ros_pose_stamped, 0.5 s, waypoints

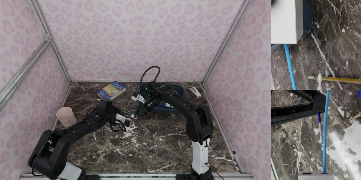R 322 4 149, -24 70 -67, 60 -44 -67, 24. L 348 90 120, 51 -58 -64, -60 30 -75, 1. Camera -133 39 890, 66 -3 -75, -2 -100 3
right_pose: {position: {x: 0.3216, y: 0.0044, z: 0.1487}, orientation: {x: -0.848, y: -0.342, z: -0.024, w: 0.405}}
right_gripper: {position: 0.0240}
left_pose: {position: {x: 0.3479, y: 0.0900, z: 0.1204}, orientation: {x: -0.424, y: 0.799, z: -0.415, w: 0.099}}
left_gripper: {position: 0.0009}

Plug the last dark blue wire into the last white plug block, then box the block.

right_pose: {position: {x: 0.3216, y: 0.0044, z: 0.1486}, orientation: {x: -0.848, y: -0.342, z: -0.024, w: 0.405}}
right_gripper: {position: 0.0114}
left_pose: {position: {x: 0.3499, y: 0.0756, z: 0.1405}, orientation: {x: -0.402, y: 0.794, z: -0.445, w: 0.095}}
left_gripper: {position: 0.0000}
